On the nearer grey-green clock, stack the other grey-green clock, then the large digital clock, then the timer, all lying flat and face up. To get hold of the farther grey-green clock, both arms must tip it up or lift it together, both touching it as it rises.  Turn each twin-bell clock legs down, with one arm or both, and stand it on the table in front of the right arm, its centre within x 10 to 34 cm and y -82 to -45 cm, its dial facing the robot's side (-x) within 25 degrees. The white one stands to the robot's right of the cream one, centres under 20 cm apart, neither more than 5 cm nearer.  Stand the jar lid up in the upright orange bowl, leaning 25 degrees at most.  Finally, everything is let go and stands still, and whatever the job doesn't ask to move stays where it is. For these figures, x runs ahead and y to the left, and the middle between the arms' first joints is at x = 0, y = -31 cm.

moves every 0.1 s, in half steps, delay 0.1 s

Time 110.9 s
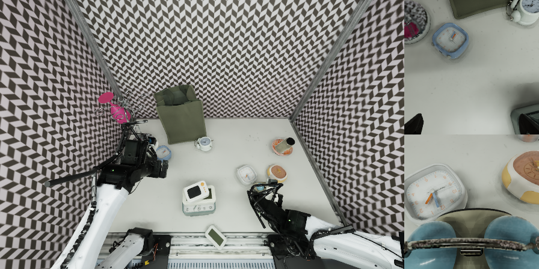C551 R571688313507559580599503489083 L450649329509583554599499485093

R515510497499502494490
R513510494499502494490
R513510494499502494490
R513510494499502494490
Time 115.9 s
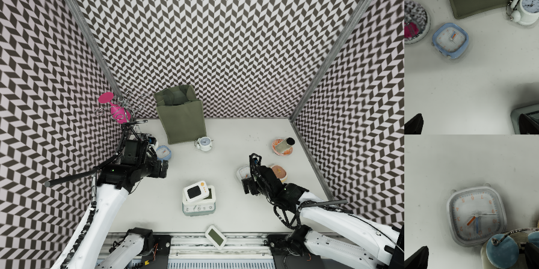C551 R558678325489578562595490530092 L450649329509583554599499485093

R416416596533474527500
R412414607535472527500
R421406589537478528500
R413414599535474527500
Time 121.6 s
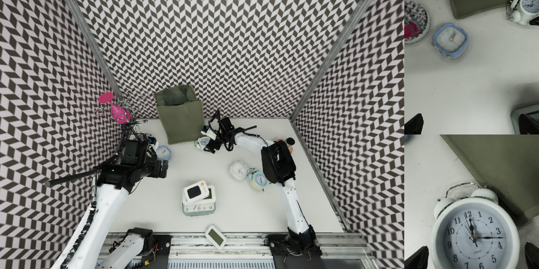C551 R506692386437574525539502592092 L450649329509583554599499485093

R478506520506506501500
R489498514504506499500
R493490515504506499500
R493488513504506499500
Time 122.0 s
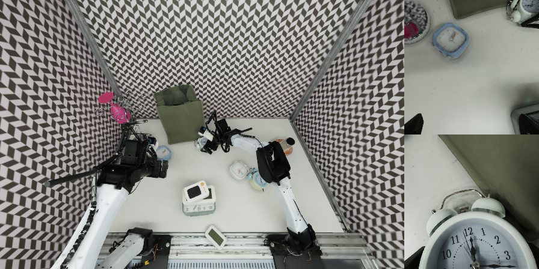C551 R503695387437573526540502592092 L450649329509583554599499485093

R496490507504506499500
R499494506
R497494504
R500494502502504500475
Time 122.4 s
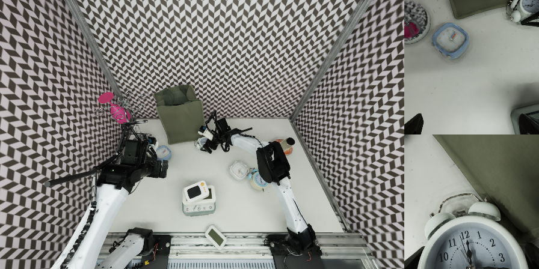C551 R503694388437573527540501592092 L450649329509583554599499485093

R500494502500504500475
R500494502500504498486
R500494502500504498492
R500482502500504498492
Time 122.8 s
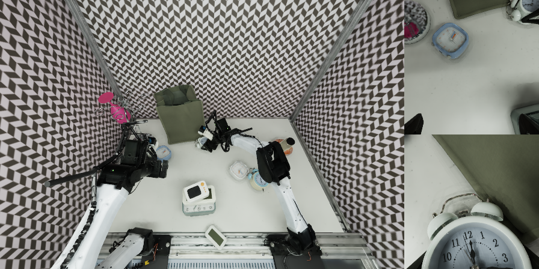C551 R502694388437573527540501592075 L450649329509583554599499485093

R500468502500504498492
R500448502
R500428502
R497404504
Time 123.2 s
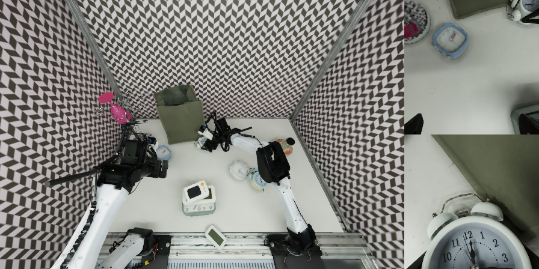C551 R503694387439574527542502591075 L450649329509583554599499485093

R493384505506500503490
R493396505507500505490
R494414501509500506490
R496432499507500505490
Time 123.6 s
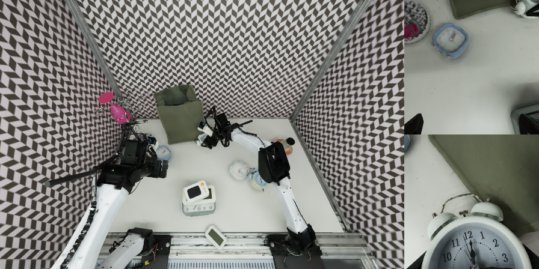C551 R503688388440576526542502591075 L450649329509583554599499485093

R494434499509498506490
R494432501509498506490
R493430503511498506490
R491434504511498506490
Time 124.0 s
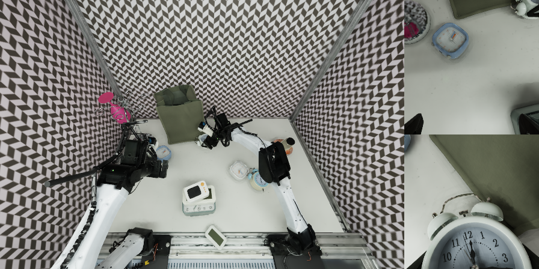C551 R503687387441576525543503590075 L450649329509583554599499485093

R491444506511498506490
R493466507507498505490
R497490504
R500508502
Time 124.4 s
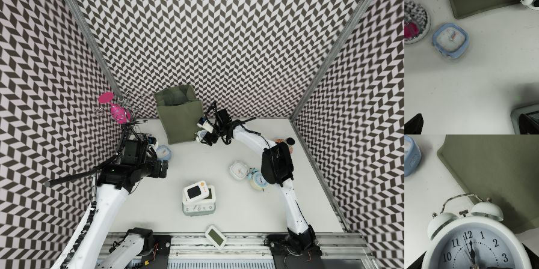C551 R502678388438573529542500591075 L450649329509583554599499485093

R500512500
R500512500
R500512500
R500512500
R500512500
R500512500
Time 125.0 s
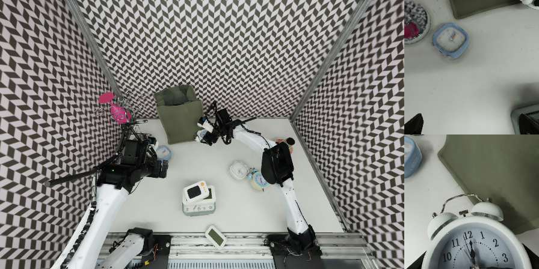C551 R502678388438573529542500591075 L450649329509583554599499485093

R502512500
R502512500
R531514496498492498490
R560518487500484498490
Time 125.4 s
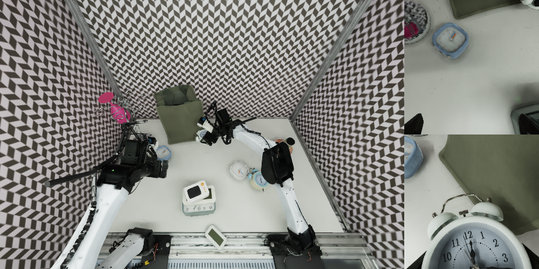C551 R502678388437573528541500591075 L450649329509583554599499485093

R583520480498476498490
R573506484500482498490
R568476485506478501490
R564462476510472502490
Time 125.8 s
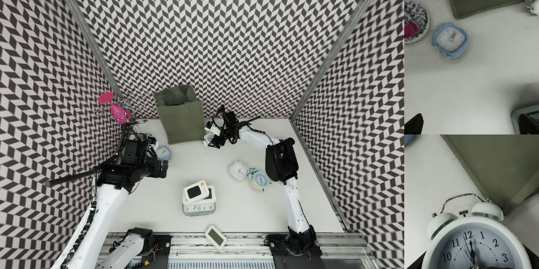C551 R514686388437575522535503593075 L450649329509583554599499485093

R569464461506466501490
R552472463504474501490
R562482463500474500490
R571490459498472500490
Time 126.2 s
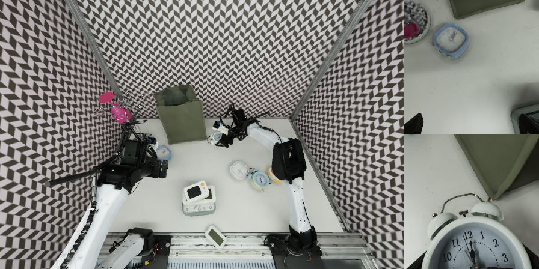C551 R523683387435574518524498597075 L450649329509583554599499485093

R581492453496468499490
R588492448496466499490
R592492449496464499490
R584490447496464501490
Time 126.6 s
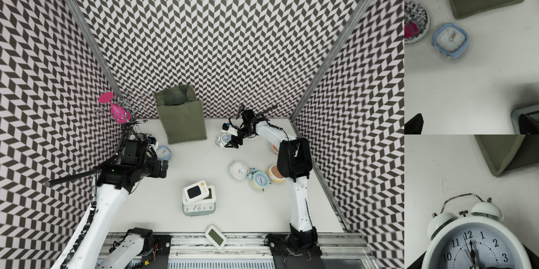C551 R537684384434574510513497599075 L450649329509583554599499485093

R577490448496464501490
R576500446493462503490
R566512444487466502490
R560530443484470501490
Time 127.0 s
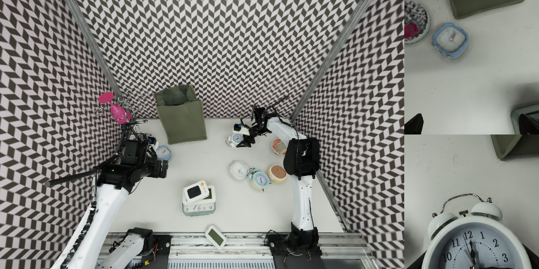C551 R551681383434575506498491600075 L450649329509583554599499485093

R553542439479472502490
R532536443479478502490
R516536450481484504490
R507536454481488504490
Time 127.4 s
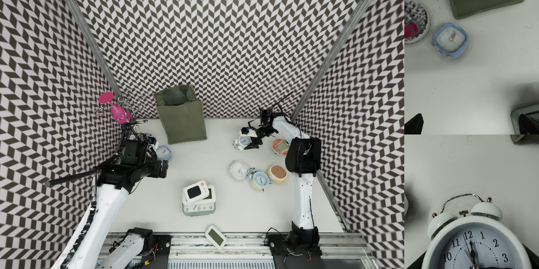C551 R560685381434575499487490599075 L450649329509583554599499485093

R502540460481492504490
R498548459477496504490
R496544458477498504490
R496542460477498504490
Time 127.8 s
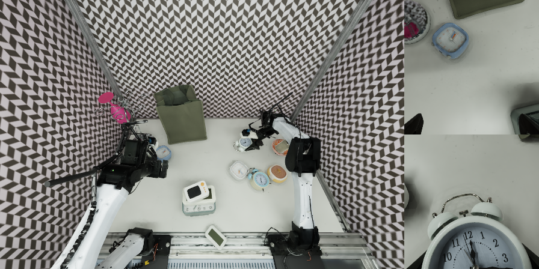C551 R560688380434575497484489598075 L450649329509583554599499485093

R497540463479498504490
R497534465479498504490
R497536463479500504490
R495538462479500504490
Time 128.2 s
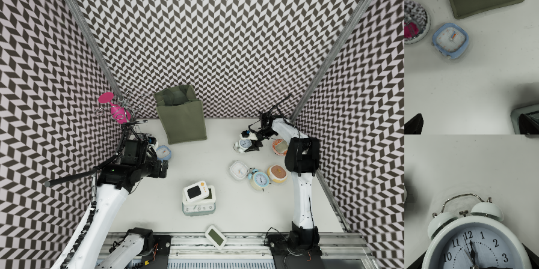C551 R560689380434575497483489598075 L450649329509583554599499485093

R495536462479500504490
R497528465479500504490
R497522465479500504518
R497520463479500504518
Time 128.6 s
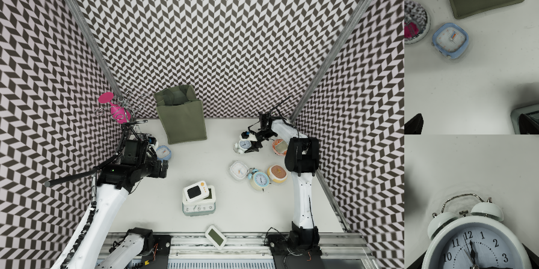C551 R560691380434575497483489598077 L450649329509583554599499485093

R501518464477500502514
R503518462477500502500
R505520462478500500500
R505520462478500500500
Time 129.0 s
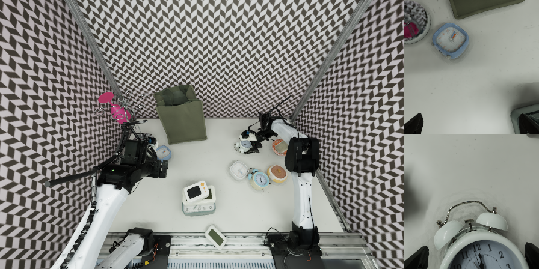C551 R560691380433574497483489598092 L450649329509583554599499485093

R503520462478500500500
R503520462478500500500
R503520462478500500500
R503520464478500500500
R502520468482500500500
R501518472484500501500
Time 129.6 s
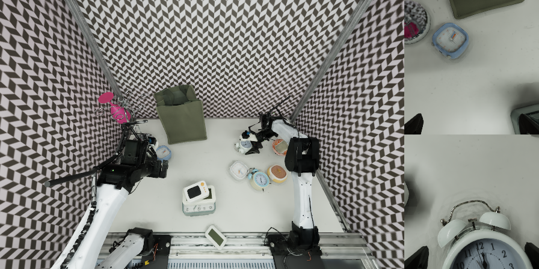C551 R560691378433574495483492598092 L450649329509583554599499485093

R502512480488500500500
R500506488494500499500
R501502496
hold
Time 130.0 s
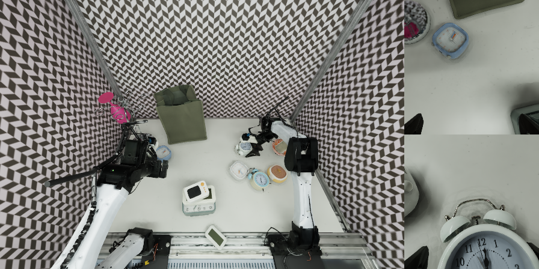C551 R560694375433573490483498599092 L450649329509583554599499485093

R501496504
R501496504
R501496504
R501496504
R501496504
R501496504
R501496504
R501496504
R502494509505498485500
R502492513508498469500
R505488517513496456500
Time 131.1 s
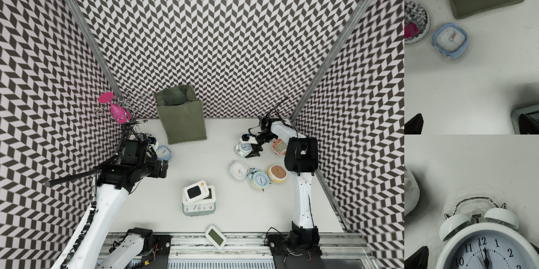C551 R561695375435575489483499599092 L450649329509583554599499485093

R507484518514496448500
R511482516515496444500
R517480518517498444500
R523478519517500442500
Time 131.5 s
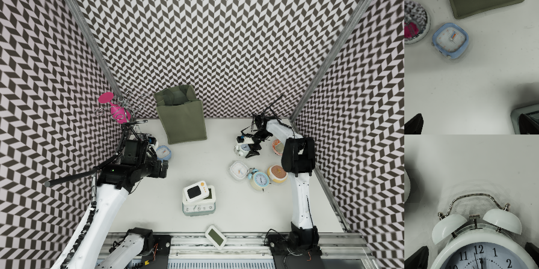C551 R561696375454588490479500598092 L450649329509583554599499485093

R524472521519500443500
R522470523521500443500
R520468520521498443500
R519468518521498445500
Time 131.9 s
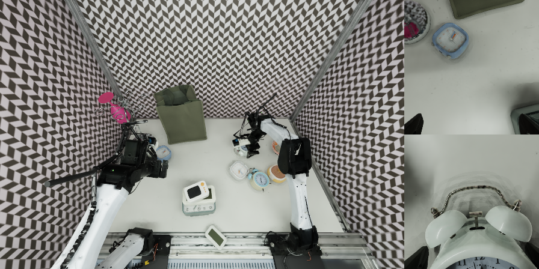C551 R563697376479597493476502597092 L450649329509583554599499485093

R517466520523498445500
R517464518523498445500
R517464520523500443500
R515462519523500443500
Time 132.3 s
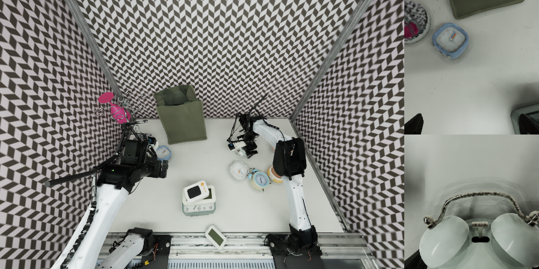C551 R564697376508600499472503596092 L450649329509583554599499485093

R515464519523500445500
R515472515520500449500
R518484510516500450500
R517492509512500460500
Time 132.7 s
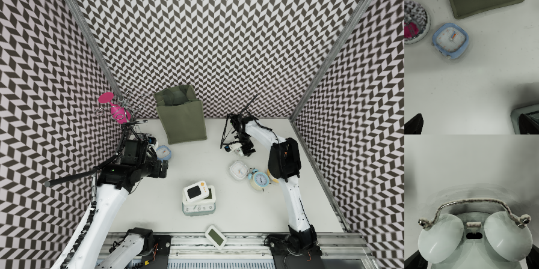C551 R564693377527596508471501596092 L450649329509583554599499485093

R515502509508502469500
R513510507504502478500
R511512506503502486500
R507514505502500490500
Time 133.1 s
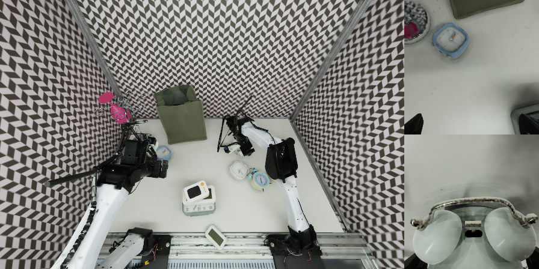C551 R565692378539591511471501596092 L450649329509583554599499485093

R505516505502500492500
R505516505502500492500
R503516505502500492500
R504516503502500492500
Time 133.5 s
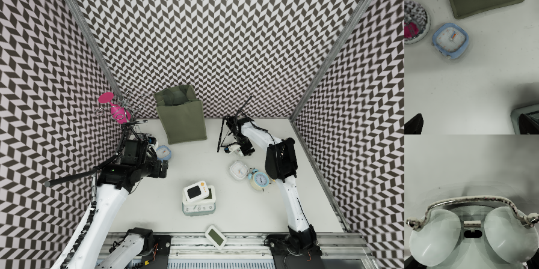C551 R566692378540591512471501596092 L450649329509583554599499485093

R502514502501500494500
R502514502501500494500
R499510504501500494500
R499508504501500494475
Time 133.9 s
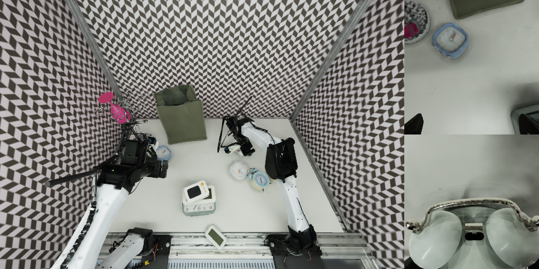C551 R566693378540591511471501596092 L450649329509583554599499485093

R499508504501500494475
R499508504501500494486
R499508504501500494493
R500494502501500494493
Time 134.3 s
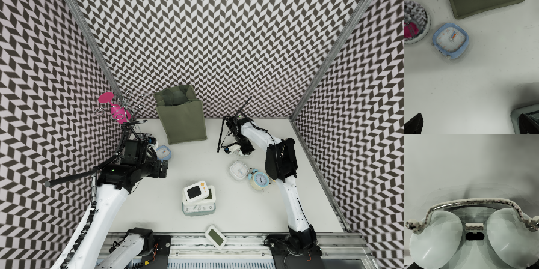C551 R566693378540591511471501596075 L450649329509583554599499485093

R500480500501500494493
R501460496
R502442492
R502424488
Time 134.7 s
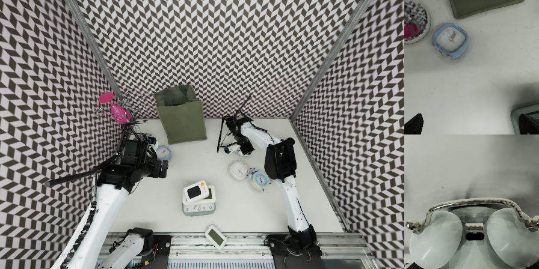C551 R566691377541591511471502596075 L450649329509583554599499485093

R503412484
R503422486
R504432493507500497490
R503442496508500500490
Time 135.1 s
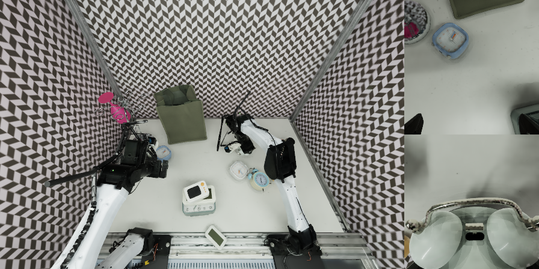C551 R566687375542590508471505596075 L450649329509583554599499485093

R504444503510500500490
R501444504512500500490
R501444504512500500490
R501448506510500500490
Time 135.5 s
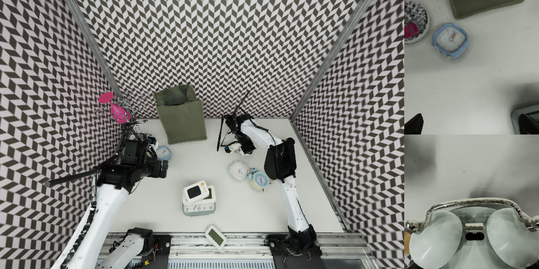C551 R566686375543590508471506596075 L450649329509583554599499485093

R501462506508500500490
R499484504
R503506496
R501514496
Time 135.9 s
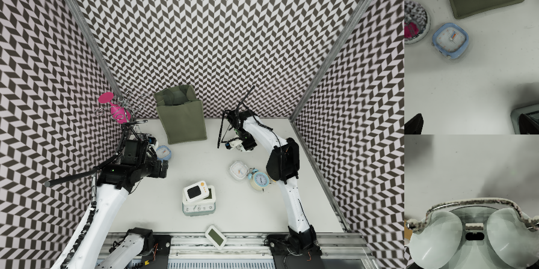C551 R566678376542590513471500596075 L450649329509583554599499485093

R500514498
R500514498
R500514498
R500514498
R500514498
R500512498
R500510500
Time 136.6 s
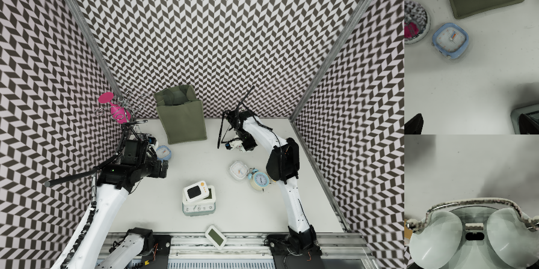C551 R566678376543590512471501596075 L450649329509583554599499485093

R500510500
R500508500
R511494484506510511490
R525478468512520521490
R535456456522530533490
R535416468537536542490
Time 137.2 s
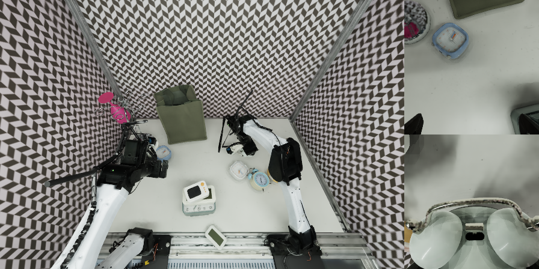C551 R569683369543590506475506597075 L450649329509583554599499485093

R532400480546540546490
R526408483546540548490
R523434476540538547490
R522450472536538546490
